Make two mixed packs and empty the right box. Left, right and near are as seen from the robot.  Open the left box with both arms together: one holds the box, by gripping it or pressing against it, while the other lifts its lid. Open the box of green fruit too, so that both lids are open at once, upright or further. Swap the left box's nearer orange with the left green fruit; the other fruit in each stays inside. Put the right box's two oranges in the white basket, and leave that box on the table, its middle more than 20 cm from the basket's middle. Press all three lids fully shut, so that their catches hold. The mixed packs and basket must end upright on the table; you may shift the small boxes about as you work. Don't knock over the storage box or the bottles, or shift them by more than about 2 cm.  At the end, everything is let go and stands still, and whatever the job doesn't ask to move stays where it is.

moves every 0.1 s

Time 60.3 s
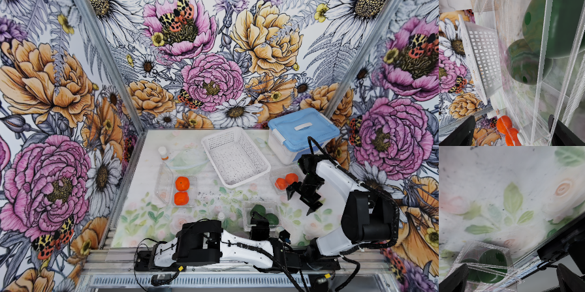C551 R586700328488595472561485422092 L535697313496550587497586450079

R498486497511479512500 L509461510500502496500
R500488498509478512500 L507456516500501496500
R501489496508477511500 L504455519500501497500
R501489494508476511500 L503480513500501500500
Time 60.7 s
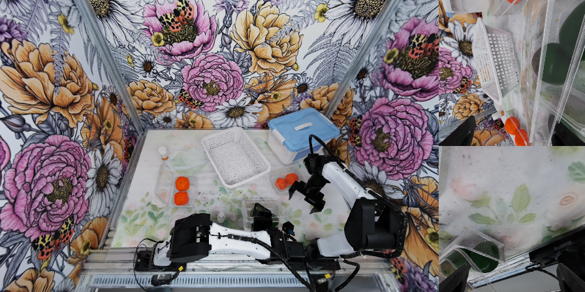C551 R588697328484596478576498435092 L536686318497550586499586450079

R501488493508475511500 L502505505500501503500
R500489491507475510500 L503525501500501503500
R500491490506475509500 L503535501
R499493489505478508500 L505519508500501500500
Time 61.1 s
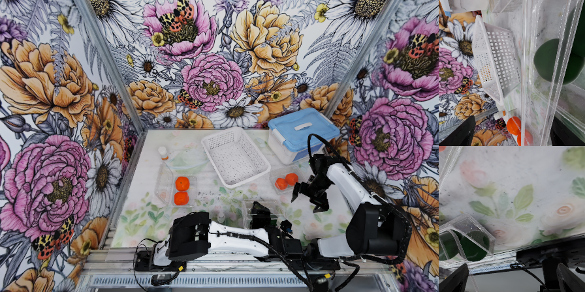C551 R589695326481596479589507454092 L535688319496550587496586450079

R498495489504481507500 L509496514500501497500
R498496488503483506500 L511475520500500494500
R497497490503487505500 L511472517500500493500
R498497489503487504495 L511466521500501492500
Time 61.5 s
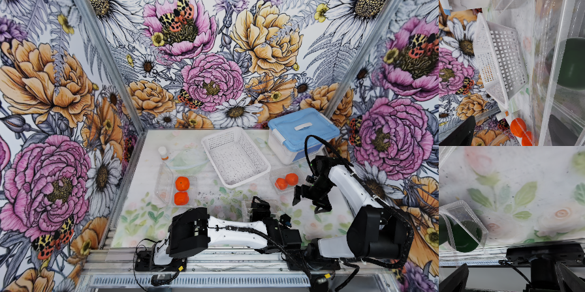C551 R590694323481596478594512469091 L535685325495550586496586450079

R498498488502487504495 L509466526500502493500
R498498487502487504500 L508468531500502495500
R498500485501486503500 L509473537500502495500
R498500484500486502500 L512479536500502495500
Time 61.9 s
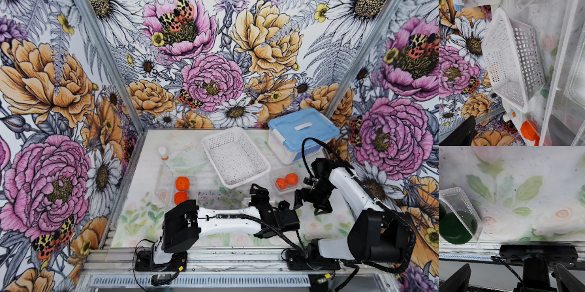C551 R590695320481595476597514481087 L534678336494549587496587451079

R498500484500486501500 L513484532499503495500
R498499488500490501500 L515488520499503494500
R497501488500489501500 L515493515498504493500
R496503488499489501500 L514496513498504493500
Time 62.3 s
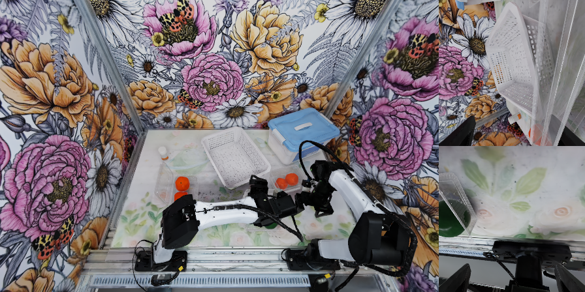C551 R590696317484595473598514490087 L534676344493549587494587451079

R495504487499489501500 L513498515498503493500
R496503489499490501500 L510499514498503494500
R496502490500491500500 L511500510498503494500
R495501490500492500500 L511501506498503494500
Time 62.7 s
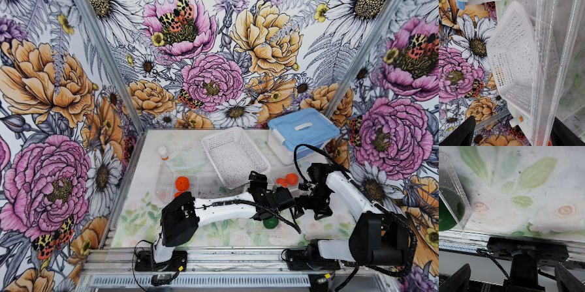C551 R589697314486594469599514499087 L534676348493549587494587451079

R495501489500492500500 L511501505498503494500
R495500489500492500500 L511502506498502494500
R495500489500492500500 L510502506498502494500
R496500491500494500500 L510502505498502493500
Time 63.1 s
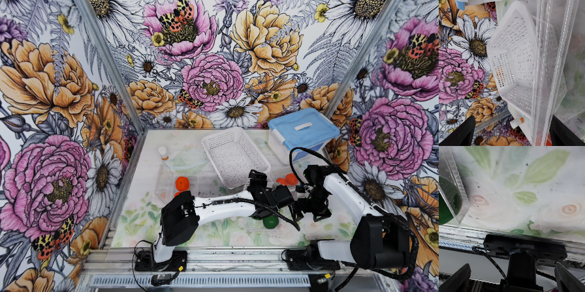C551 R588698312490594468599513506087 L534676350493549587494587450079

R497499493500497501500 L511502502498502493500
R498499495 L511503501498502494500
R497498496 L511502500499502494500
R497498496 L511502500499502494500
